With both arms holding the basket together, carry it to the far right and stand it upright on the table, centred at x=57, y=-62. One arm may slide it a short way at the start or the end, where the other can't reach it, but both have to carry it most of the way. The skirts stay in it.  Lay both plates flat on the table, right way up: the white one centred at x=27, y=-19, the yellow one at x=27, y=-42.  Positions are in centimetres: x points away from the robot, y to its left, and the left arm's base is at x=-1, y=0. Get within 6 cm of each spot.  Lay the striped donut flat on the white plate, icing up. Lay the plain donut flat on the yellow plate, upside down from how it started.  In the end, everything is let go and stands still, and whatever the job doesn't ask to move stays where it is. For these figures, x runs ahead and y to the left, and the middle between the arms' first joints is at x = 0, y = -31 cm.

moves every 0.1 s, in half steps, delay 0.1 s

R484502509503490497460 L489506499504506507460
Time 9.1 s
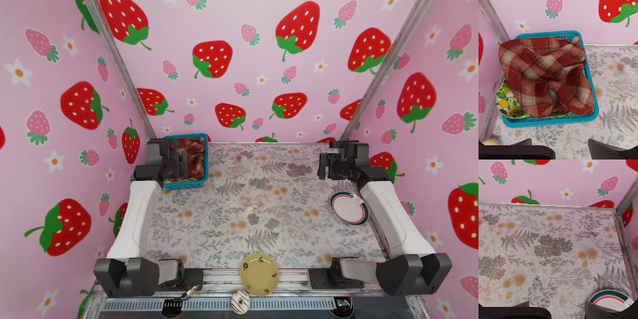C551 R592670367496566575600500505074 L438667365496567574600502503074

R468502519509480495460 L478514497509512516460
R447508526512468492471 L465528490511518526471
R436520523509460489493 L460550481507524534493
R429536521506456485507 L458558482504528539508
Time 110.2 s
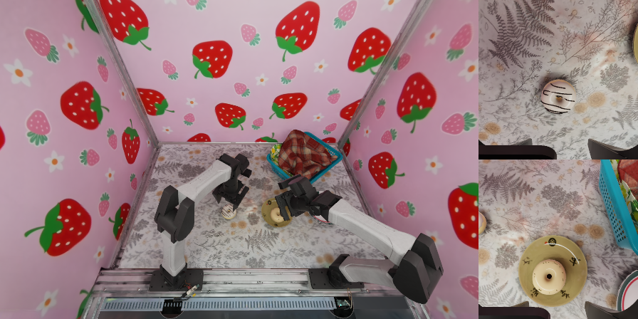C551 R554701339473583549589502545075 L487701342501600504586501449074

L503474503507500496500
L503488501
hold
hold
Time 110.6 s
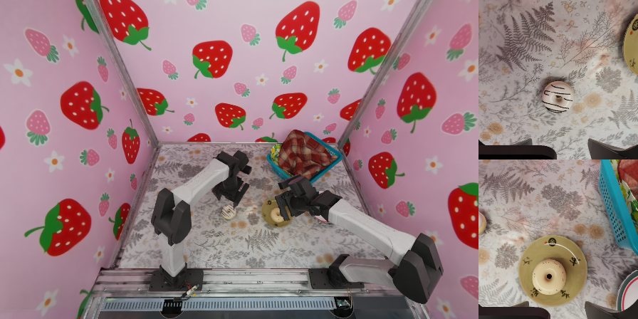C551 R554701339473583549589502545075 L487697343504600508586501449074

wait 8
R510502491503498491495 L500520506
R517504482506498481495 L501534510
R529504472509496470490 L502556512
R535504465515494461490 L502574512
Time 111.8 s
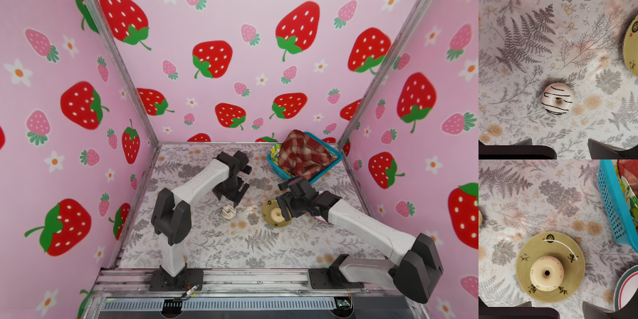C551 R555702337477584549589497546066 L488698344505599509586501449074

R545502464517494456490 L499586511493500504500
R553504464520494451490 L496594508491500505500
R560510464519494449490 L494594502490500508500
R560510465521494449490 L493588498492500507500
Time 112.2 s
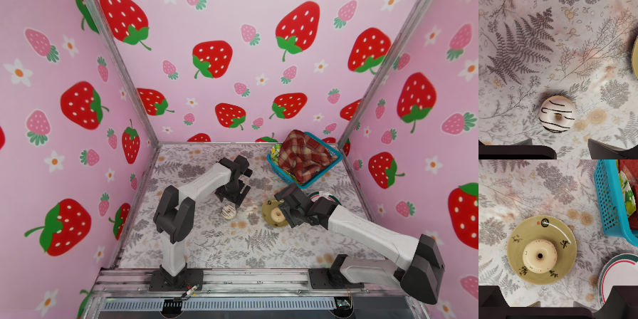C551 R559702332490585552584479550044 L490706347506599511586500449074

R561508469522494451490 L492566496491500505500
R562506471524494452490 L490544495491500505500
R561504474525494454500 L492532496493500504500
R561504474525494454495 L493528498495500504500
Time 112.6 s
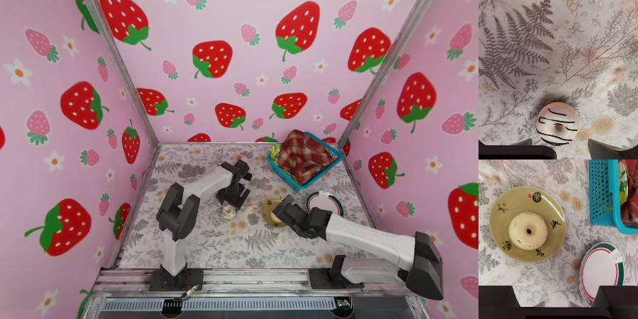C551 R568704325511580558569451554028 L489713347505599509586501449074

R560504478525492456500 L493542498495500504500
R558506479526490458500 L494558500493500504500
R558510483524488458500 L492560496493500504500
R555512488524486458500 L492554496493500504500
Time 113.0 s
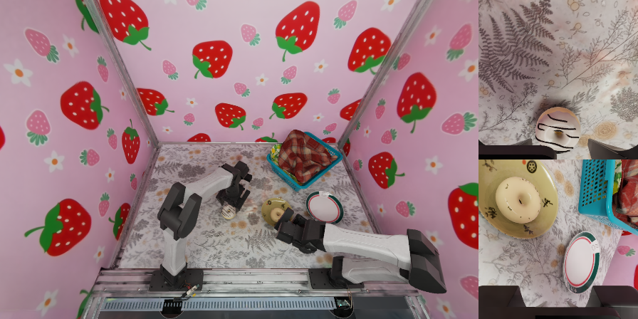C551 R576704321524572566553434553025 L490716347505599510586501449074

R562514496524486458500 L494544496495500504500
R568516501524486458500 L495540497
R561526512518486467500 L494534496495500504500
R549534520514484472500 L494526494495500504500
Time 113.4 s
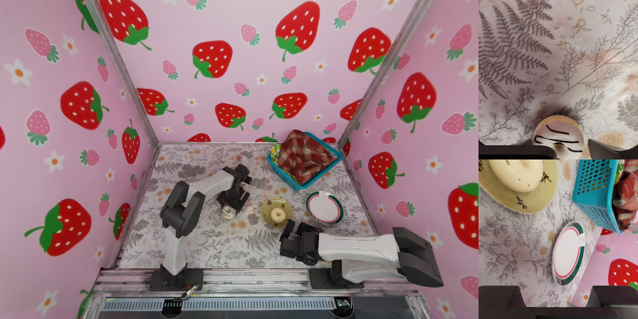C551 R586707319534557575530418549025 L490722347505599509586501449074

R535528529508488480500 L494522496
R534518533505494484500 L494520496
R526506523501494485500 L494520496495500504495
R524498509498492482500 L494518496495500504495
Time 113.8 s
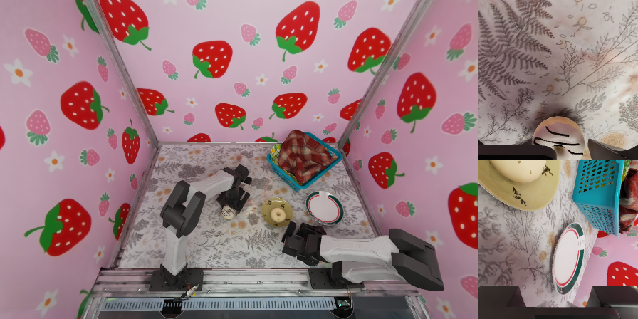C551 R589713324533552578527415545025 L490723347504600509586501449072

R519498500499494484500 L494516496497500503490
R515500499501496491500 L495510497498500501490
R512502498 L497506499498500501490
R512504498 L497504499498500501490
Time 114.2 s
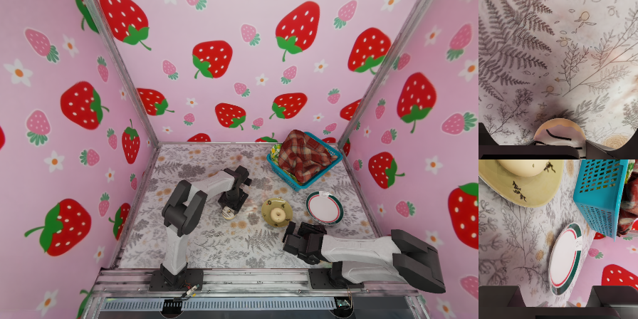C551 R591713324534551579521414547025 L489724347503600507586501449058

R510502499 L497502499498500501495
R506500498 L497502499498500501490
L499502498498500501495
L499502498500500500495
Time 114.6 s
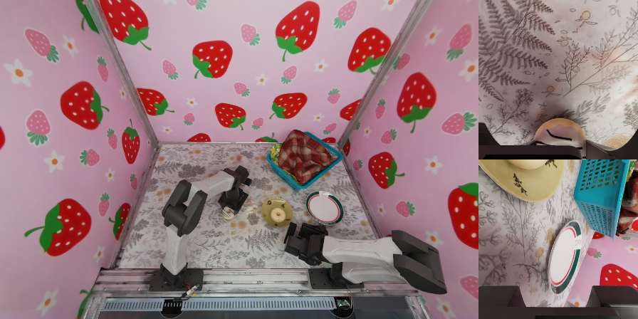C551 R592713324534550579519414546025 L489725347503600507586501449057

L500482500500500500495
L500466500500500500505
L503462503
L508456510
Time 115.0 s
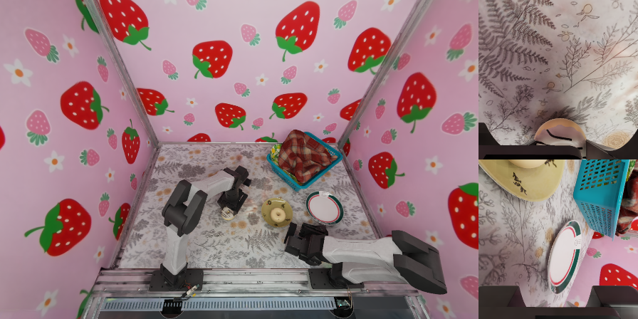C551 R592713324534550579519413546025 L488724345502600505586501449057

L514450518509500495500
L515446520510500492500
L516446522510500492500
L514448518510500492500
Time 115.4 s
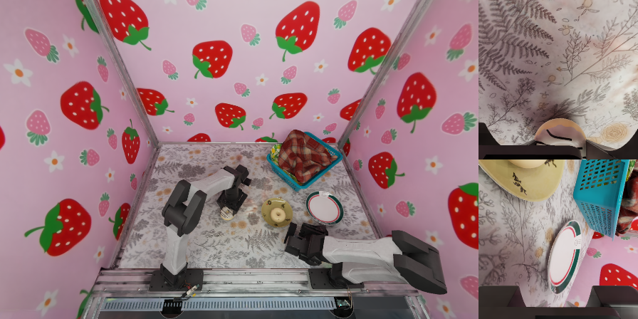C551 R592713324534550579519413546025 L487721345500600502586501449057

L517446520512500492500
L517446520512500492500
L516446518512500492500
L517452520514500491500
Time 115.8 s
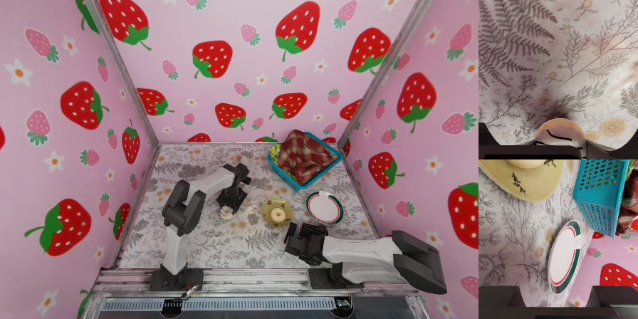C551 R592713324534550579520413546025 L487719345499600501586501449057

L514456518514500491500
L514458518514500491500
L514458518514500491500
L514458518514500491500
L514458518514500491500
L513460515512500492500
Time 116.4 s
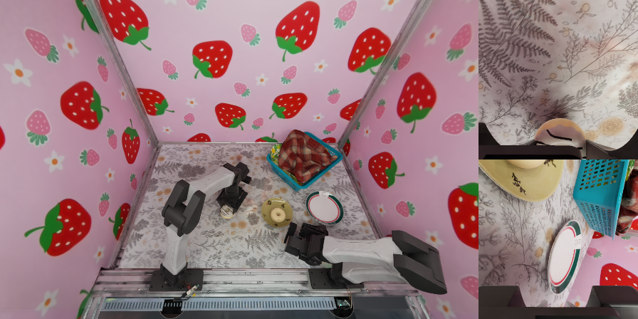C551 R592713324534550579520413546025 L488718345500600502586501449057

L510470511509500495500
L505486503
hold
L499502496
